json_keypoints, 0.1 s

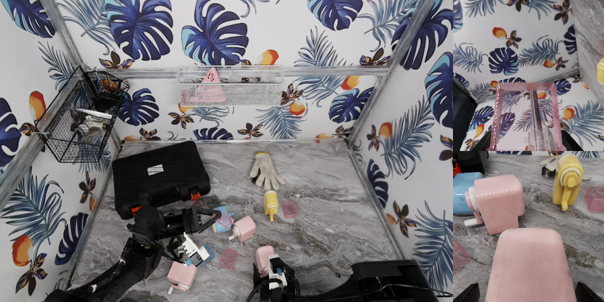R 154 -82 49, 93 15 -34, 16 -99 0, 82. L 230 79 242, 21 -98 4, 35 4 -93, 54. Camera -96 56 872, 67 -1 -74, -2 -100 0
{"right": {"points": [42.9, -99.2, 90.3, 146.2, -31.0, 49.0, 162.3, -132.1, 49.1]}, "left": {"points": [205.6, 196.1, 238.2, 243.5, 80.3, 207.9, 217.4, 77.2, 277.1]}}

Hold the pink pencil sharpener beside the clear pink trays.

{"right": {"points": [42.9, -99.3, 90.2, 149.5, -51.9, 48.9, 158.9, -111.2, 49.0]}, "left": {"points": [205.5, 195.9, 238.1, 236.4, 79.3, 227.0, 224.8, 77.9, 257.8]}}
